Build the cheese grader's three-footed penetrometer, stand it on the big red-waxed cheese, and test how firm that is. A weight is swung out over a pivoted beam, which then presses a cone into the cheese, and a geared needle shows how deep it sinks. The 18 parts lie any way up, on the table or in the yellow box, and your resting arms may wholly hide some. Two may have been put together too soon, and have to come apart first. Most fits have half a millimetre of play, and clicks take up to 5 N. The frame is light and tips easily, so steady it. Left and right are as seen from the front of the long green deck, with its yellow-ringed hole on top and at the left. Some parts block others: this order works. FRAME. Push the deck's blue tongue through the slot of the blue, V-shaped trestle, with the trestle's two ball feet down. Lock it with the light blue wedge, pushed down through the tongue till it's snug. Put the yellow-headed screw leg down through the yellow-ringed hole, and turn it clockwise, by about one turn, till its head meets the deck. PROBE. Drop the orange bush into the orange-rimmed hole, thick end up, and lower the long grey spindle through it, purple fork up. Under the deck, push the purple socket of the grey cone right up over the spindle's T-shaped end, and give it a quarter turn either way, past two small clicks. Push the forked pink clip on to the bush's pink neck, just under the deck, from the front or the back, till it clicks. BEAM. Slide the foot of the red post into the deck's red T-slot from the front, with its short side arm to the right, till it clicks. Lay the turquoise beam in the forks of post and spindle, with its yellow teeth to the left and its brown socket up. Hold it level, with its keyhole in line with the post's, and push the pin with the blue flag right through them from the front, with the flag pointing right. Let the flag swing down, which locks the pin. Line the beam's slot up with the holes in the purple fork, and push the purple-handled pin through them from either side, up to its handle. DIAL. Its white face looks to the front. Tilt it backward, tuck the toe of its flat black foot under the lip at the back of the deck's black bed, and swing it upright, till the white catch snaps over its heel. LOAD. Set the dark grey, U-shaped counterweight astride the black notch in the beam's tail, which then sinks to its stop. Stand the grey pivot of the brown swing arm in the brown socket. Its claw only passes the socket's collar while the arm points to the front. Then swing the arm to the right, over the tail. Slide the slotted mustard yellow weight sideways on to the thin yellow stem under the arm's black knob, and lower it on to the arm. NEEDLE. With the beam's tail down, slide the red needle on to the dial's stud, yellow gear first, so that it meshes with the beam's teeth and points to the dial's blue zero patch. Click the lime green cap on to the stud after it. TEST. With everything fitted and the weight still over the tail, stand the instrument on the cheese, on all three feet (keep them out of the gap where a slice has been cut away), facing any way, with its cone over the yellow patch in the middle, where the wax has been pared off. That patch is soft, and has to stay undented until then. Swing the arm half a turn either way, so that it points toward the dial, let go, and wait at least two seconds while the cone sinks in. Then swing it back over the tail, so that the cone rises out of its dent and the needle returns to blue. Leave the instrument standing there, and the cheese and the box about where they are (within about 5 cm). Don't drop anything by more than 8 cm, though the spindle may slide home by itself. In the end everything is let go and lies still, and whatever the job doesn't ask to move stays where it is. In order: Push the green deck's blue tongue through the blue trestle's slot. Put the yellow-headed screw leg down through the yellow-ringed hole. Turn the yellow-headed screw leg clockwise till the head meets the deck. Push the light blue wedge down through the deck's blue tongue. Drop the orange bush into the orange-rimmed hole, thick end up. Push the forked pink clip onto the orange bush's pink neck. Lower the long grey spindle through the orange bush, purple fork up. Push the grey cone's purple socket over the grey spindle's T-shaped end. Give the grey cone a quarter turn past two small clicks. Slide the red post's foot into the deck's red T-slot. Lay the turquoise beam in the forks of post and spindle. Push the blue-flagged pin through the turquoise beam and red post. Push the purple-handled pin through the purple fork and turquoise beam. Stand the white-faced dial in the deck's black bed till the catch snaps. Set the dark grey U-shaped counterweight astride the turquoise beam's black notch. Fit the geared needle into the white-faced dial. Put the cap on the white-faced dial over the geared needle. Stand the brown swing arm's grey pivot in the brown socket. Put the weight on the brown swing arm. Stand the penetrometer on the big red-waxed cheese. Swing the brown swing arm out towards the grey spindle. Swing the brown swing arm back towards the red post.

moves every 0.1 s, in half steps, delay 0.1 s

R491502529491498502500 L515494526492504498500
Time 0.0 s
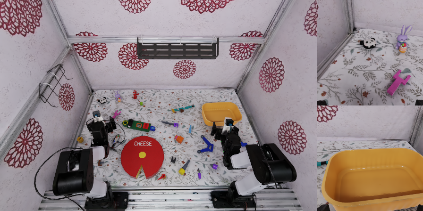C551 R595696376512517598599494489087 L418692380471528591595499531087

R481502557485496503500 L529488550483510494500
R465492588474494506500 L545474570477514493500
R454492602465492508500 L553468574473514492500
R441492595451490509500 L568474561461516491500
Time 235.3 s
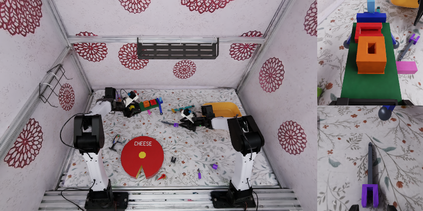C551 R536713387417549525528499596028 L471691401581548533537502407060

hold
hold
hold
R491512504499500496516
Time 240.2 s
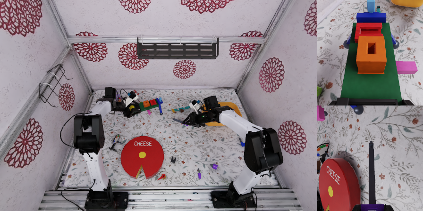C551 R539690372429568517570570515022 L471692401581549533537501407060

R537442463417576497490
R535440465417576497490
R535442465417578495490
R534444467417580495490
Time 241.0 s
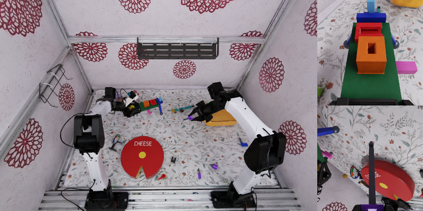C551 R544672369439579511546546424022 L471691401581549533537501407060

R523486483429570488490 L544446566502470499490
R518486486435564487490 L589440560504470499490
R510496494443556487490 L631460520502482499490
R504502507450550486490 L648470489503492497490
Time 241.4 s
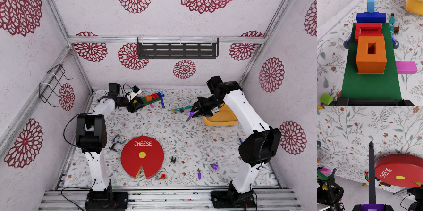C551 R545668371444583506518520404022 L478687408577550541547500411060

R504522499461534489490 L638480464505500497490
R505538487473520492490 L622488450507504497490
R510532476481510494490 L611488439511510496490
R509520479489506493490 L609482435515516495490
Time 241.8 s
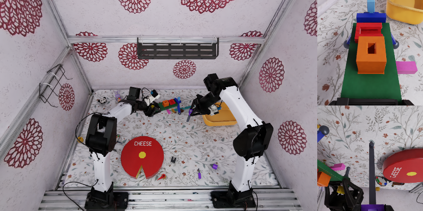C551 R545671374447585502502504400022 L503693400579553532540495409060

R508500485497502495490 L608484424518524494490
R508498485 L607488418520530494490
R508498483 L591494416518536492490
R508498481495500497490 L579500416518540492490
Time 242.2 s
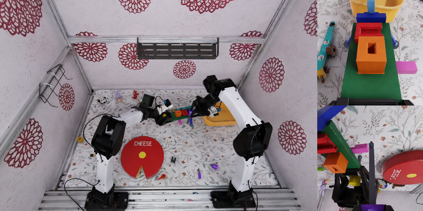C551 R545673374448585502501502400022 L521698386582553519526494404060

R506496483 L559504423517540490490
R506494485 L547514429514538491490
R505494487 L527522453510526492490
R502494492 L515528471508518494490
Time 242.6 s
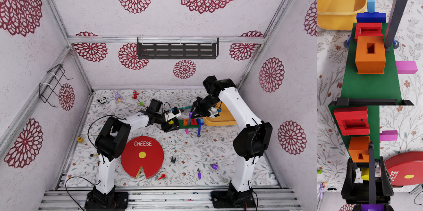C551 R546673372449586499501499400022 L530700375586551506508498400060

R500494502 L509532479506512493490
R499494506 L506536483503508495490
R498498508 L506524485503508495490
R498498508 L508512485503506495490
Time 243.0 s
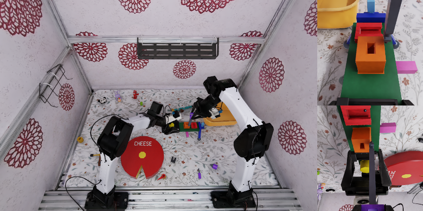C551 R546673371450586498501499400022 L531704374586551504504499400060

R499498506 L507504489503506495490
L505504489503504495490
L505502489503504495490
L505504489503504497490
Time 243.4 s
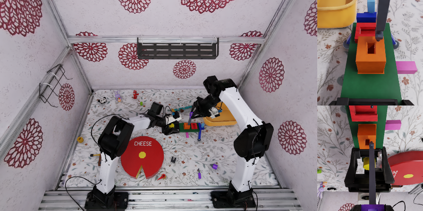C551 R546672372449586500501500400022 L531705373587550503504500400060

L504502491
L504500493
L501500494
hold
